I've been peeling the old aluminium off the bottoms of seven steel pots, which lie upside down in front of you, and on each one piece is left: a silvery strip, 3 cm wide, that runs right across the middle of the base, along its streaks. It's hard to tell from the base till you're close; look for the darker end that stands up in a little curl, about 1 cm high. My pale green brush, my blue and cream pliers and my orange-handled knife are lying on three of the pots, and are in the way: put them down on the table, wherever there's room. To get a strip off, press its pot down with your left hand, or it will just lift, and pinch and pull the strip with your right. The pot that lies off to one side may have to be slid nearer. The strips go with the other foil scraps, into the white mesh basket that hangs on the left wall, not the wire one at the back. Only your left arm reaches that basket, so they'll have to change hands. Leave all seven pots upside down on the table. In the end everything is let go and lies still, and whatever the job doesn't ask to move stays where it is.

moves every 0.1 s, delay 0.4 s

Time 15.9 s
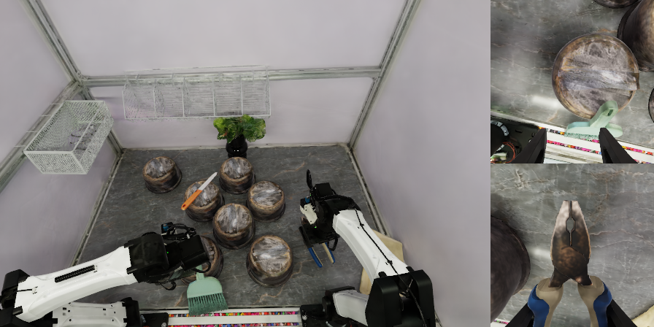C549 R555704342496599514595499531063 L449689312492595530596499529052

R494513514506499504490 L513504502513501503500
R494510512505499503490 L514504502512501502500
R494506512505499503490 L513502504512501501500
R494505511504499503490 L513503504512502501500
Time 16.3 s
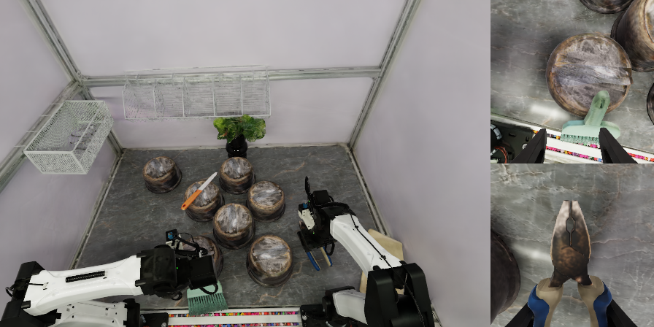C549 R555713343496599516595499533063 L454691309488590541597501526052

R495505508503499503490 L513502503510502501500
R495503507503499503490 L510501504509501500500
R495504507502499503490 L506499504507501500500
R495506507502499503490 L503497503505501499500
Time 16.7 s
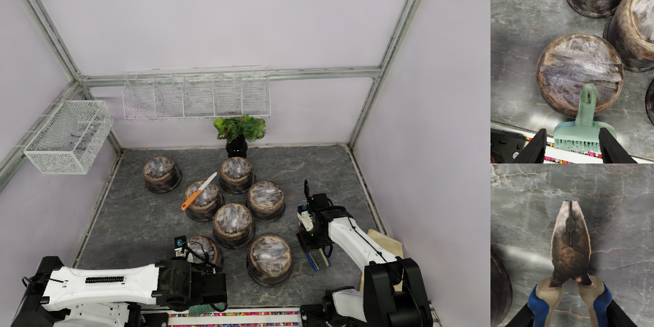C549 R555717344495598518595499532063 L459693308486586549597502523052

R495506507502499503490 L501497503504500499500
R495506506502499503490 L500497503504500500500
R495505506503499503490 L500497503504500500500
R495503507503499503490 L500497503504501500500
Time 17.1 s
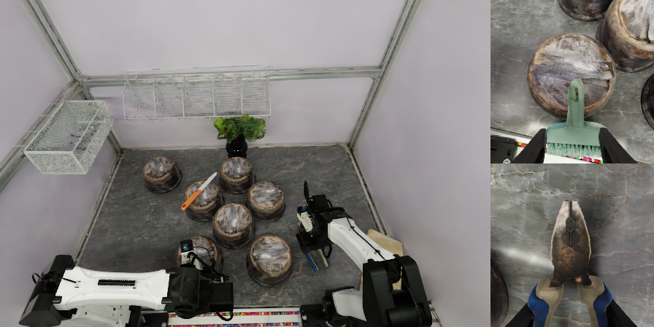C549 R555719344495598518595499532063 L461694309487584553597501522052

R495501507503499503490 L500498502503501500500
R495499507502499503526 L499499502
R495499507502499503526
R495499506502499503523
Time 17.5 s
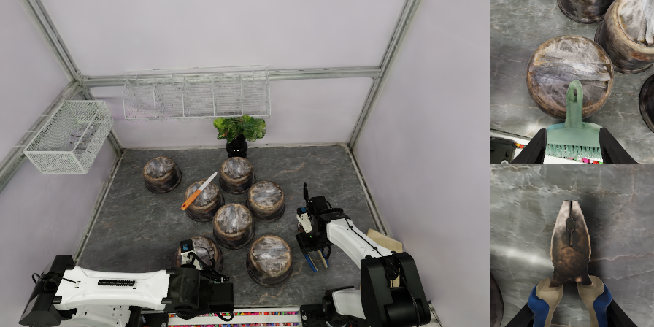C549 R555721344495598518595499532063 L461693309487583554597500523052

R495499505501499503500
R496500503
R497500502
R498499502
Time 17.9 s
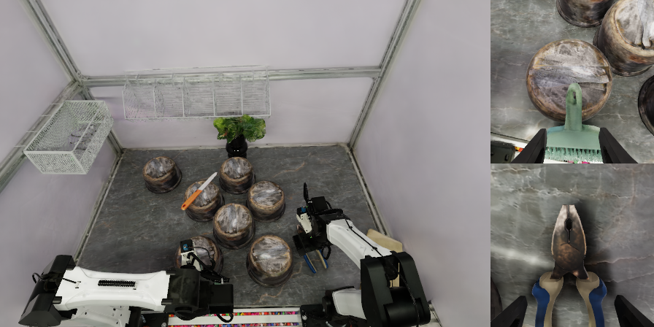C549 R554721345495598519595499533087 L461693309487582556597501522052

R499499502
R500499501
R500498502
R500498502
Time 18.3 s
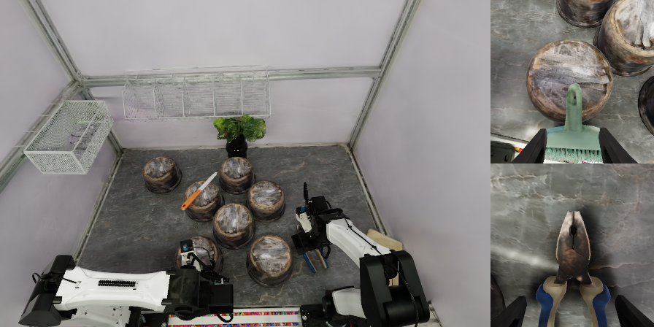C549 R554721345493598519594501533087 L461693310487582556597500522052

hold
hold
hold
hold
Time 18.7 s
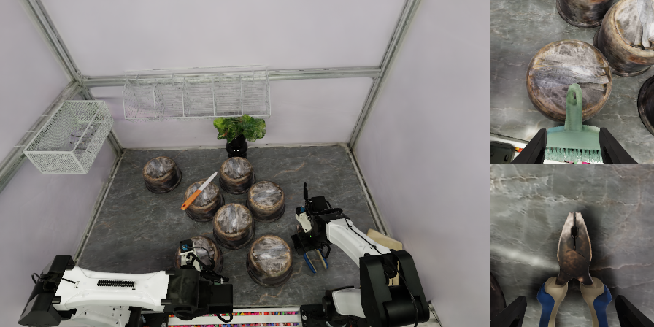C549 R553721346492598520594501533087 L461693310487582556597500522052

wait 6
L501509502498500502500
L501517505497500503500
L502517504497501503500
L502518506498500503500
L503516507
L501515508
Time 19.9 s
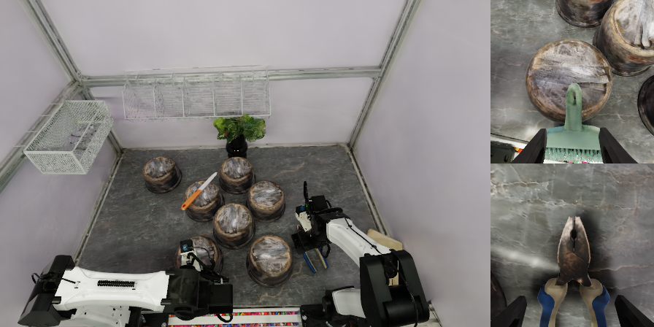C549 R553721346492598520594501533087 L461694310487582556598500522052

L501513508
L502509505
L503509504
L502509505
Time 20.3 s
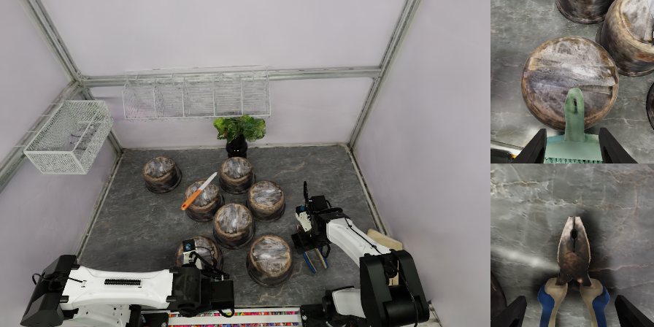C549 R553721346492598520594501533087 L460699312485582555598503522052

L501509505
L501509505
L502508504
L501507503
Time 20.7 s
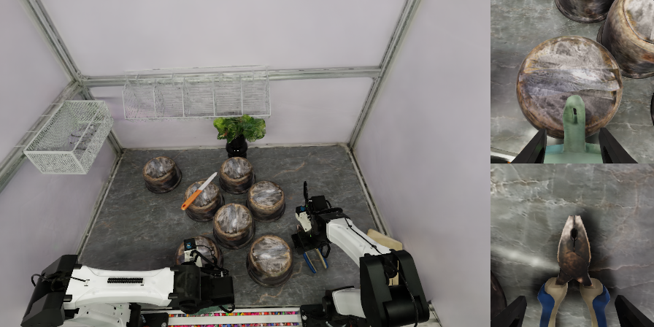C549 R553721346492598520594501533087 L460701313486582555598503521052

L501505502
L501504502499500500460
L501503502499500500460
L501503501499500500467
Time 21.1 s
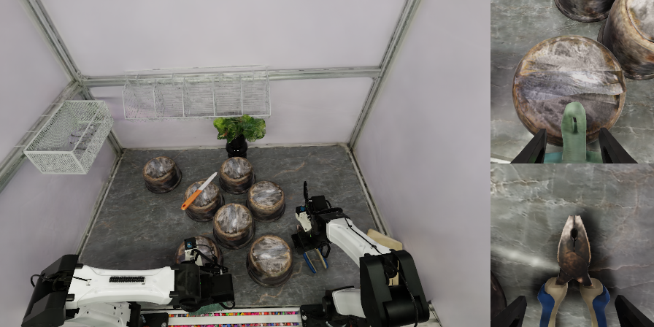C549 R553721346492598520594501533087 L460703315486582555598503521052

L501503501499499500480
L501503501499499500480
L501503501499499500480
L501503501
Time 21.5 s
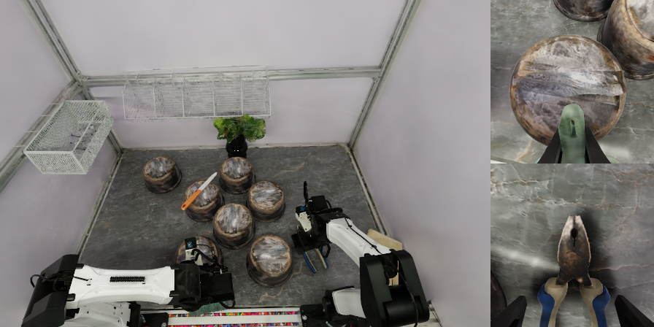C549 R553721346492598520594501533087 L460703315486583555598503521021

L501502501
L501502501
L501502501
L501502501
L501503501
L501502501
L501502501
L500486499497498499490
L500469497495497499490
L498456497494496498490
L496449497493496497490
L478463505490494497490
L464477512487493498490
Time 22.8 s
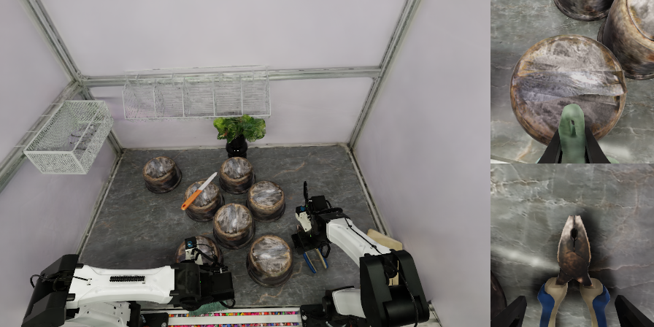C549 R553721346492598520594501533087 L460702315486583553598503521021

L460488514487493499490
L463493513486496498490
L467498513486498497490
L466499515485498495490
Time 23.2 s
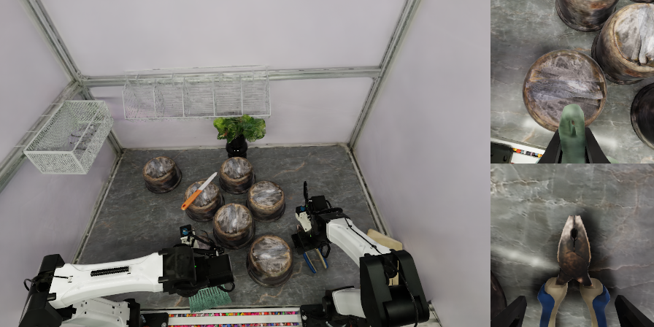C549 R553721346492598520594501533087 L457689318487588546595498530021

L478500509489501496490
L480500509489503495490
L479500511489502494490
L471499516488499493490
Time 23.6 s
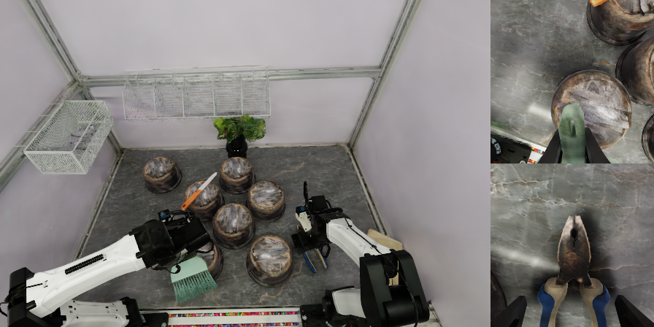C549 R553721346492598520594501533087 L443687325485593533591500542021

L482497512492501494490
L485496511491503493490
L482497512490502492490
L472498515489498491490
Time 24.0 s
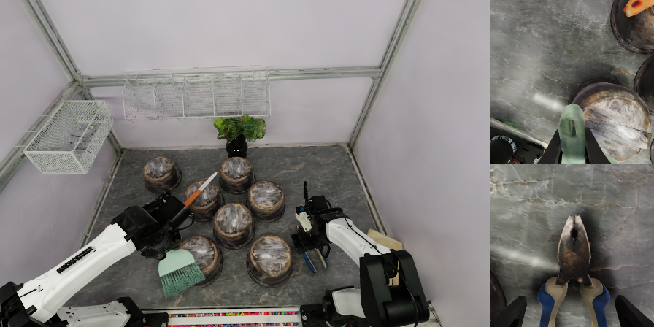C549 R553721346492598520594501533087 L432688330486597520588502548021

L467500512491498492490
L469501508492501492490
L469501507493502493490
L468503505494503493490
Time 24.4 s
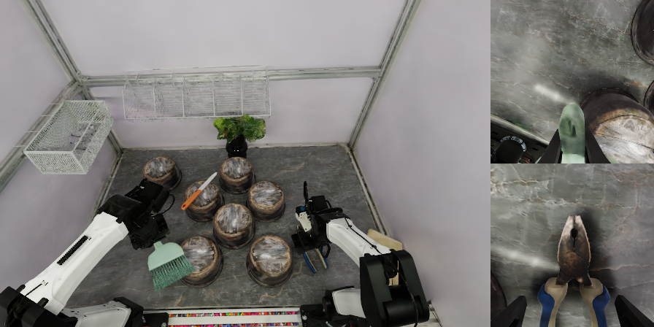C549 R553721346492598520594501533087 L423689334491599509585503553021

L467504503495503494490
L466505501496502494490
L479502502497503495490
L478503503497503495490
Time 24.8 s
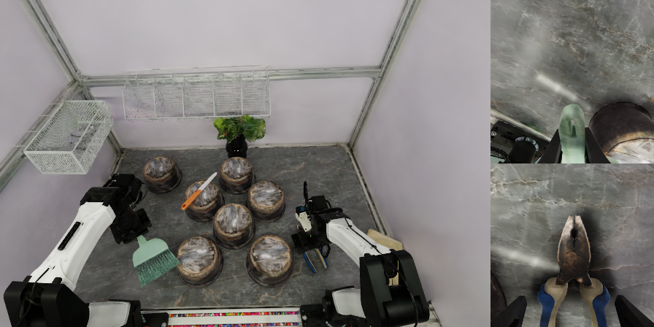C549 R553721346492598520594501533087 L409692336496600499582503558021

L474504503497502495490
L466505502497500495490
L474503502498500497490
L474503504498502497490
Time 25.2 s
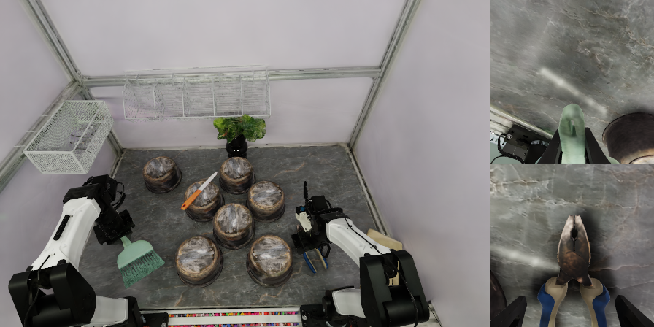C549 R553721346492598520594501533087 L399694335499600494580504559021

L470503505498501497490
L462506504497499496490
L471504503498499497490
L476511503498500497490
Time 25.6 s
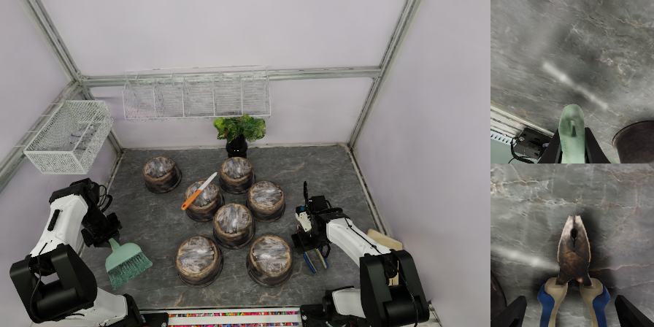C549 R553721346492598520594501533088 L388698333504599488579504561021

L476516504497500498490
L478516505497500498490
L482524505498499499490
L491527507499499500490
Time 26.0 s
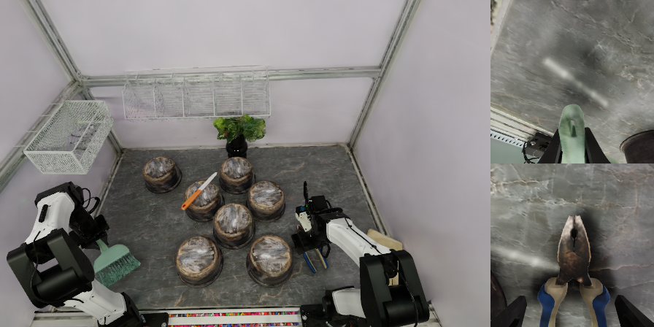C549 R553721346492598520594501533088 L378701333508598483577504564021

L496528506
L499529503
L499526504
L498520505
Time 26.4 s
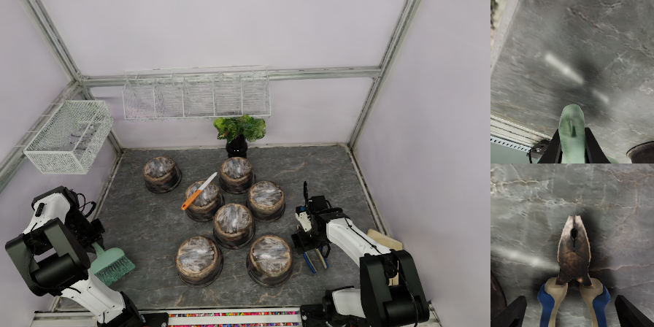C549 R553721346492598520594501533088 L372709333511597480576505565021

L498517505
L499515504
L500513503
L500512502
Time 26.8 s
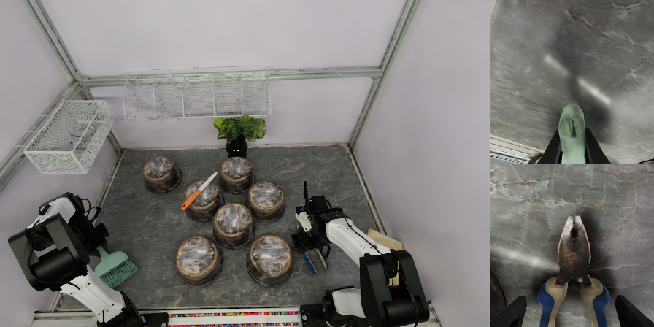C549 R553721346492598520594501533088 L372717333511597479576505565021

L500512502
L501510501
L501509501
L501509501
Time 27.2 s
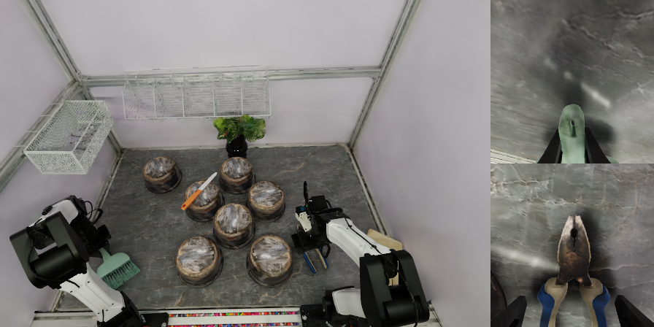C549 R553721346492598520594501533088 L372721333510597480576505565021

L501507501
L502506500
L502504500498499499528
L502503500498499499528
